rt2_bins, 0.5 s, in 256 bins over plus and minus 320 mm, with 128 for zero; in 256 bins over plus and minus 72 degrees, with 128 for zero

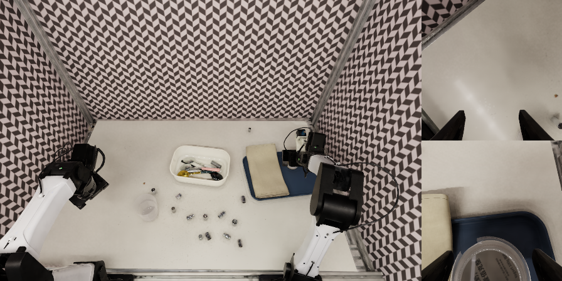R 475 -409 52, 64 2 -77, 2 -100 -1, 89. L 252 364 153, 22 32 -92, 80 -60 -1, 59. Camera -111 -60 877, 64 1 -77, 0 -100 -1

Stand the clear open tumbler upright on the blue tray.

0 112 130 151 129 128 133 1 128 128 128 128 128 128 88
